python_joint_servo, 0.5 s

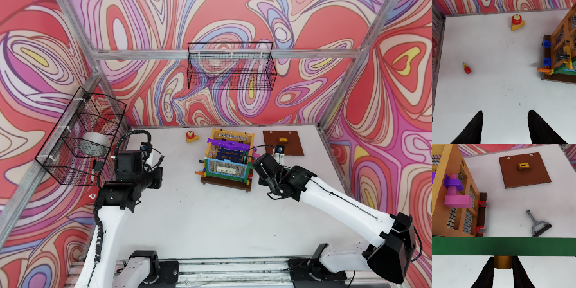R joints 44 79 67 -51 36 47, 297 -155 212, 68 -16 -72, -22 -97 0, 21. L joints -3 56 61 -51 1 2, 280 286 257, 69 -5 -72, -7 -100 0, 48. Camera -119 63 905, 63 -1 -77, -2 -100 -1
right.servo_j([0.774, 1.376, 1.173, -0.893, 0.622, 0.826])
right.gripper.move(0.021)
left.servo_j([-0.048, 0.975, 1.059, -0.882, 0.021, 0.037])
left.gripper.move(0.048)

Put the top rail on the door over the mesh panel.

right.servo_j([0.813, 1.437, 1.225, -0.886, 0.630, 0.862])
right.gripper.move(0.000)
left.gripper.move(0.049)
